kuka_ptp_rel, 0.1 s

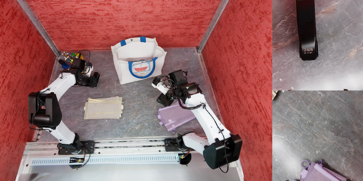R joints 17 65 58 -58 -17 -30, 235 -188 183, 29 37 -88, 76 -64 -2, 60. L joints -6 99 70 -39 5 5, 391 249 97, 34 -12 -93, -21 -98 5, 56. Camera -115 -40 934, 47 -1 -88, -3 -100 -1

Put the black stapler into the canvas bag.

R: PTP_REL {A1 0.09, A2 -0.10, A3 0.00, A4 0.20, A5 -0.03, A6 0.17}
L: PTP_REL {A1 0.03, A2 0.04, A3 -0.06, A4 0.18, A5 -0.03, A6 -0.08}
L: GRIP(55.7)
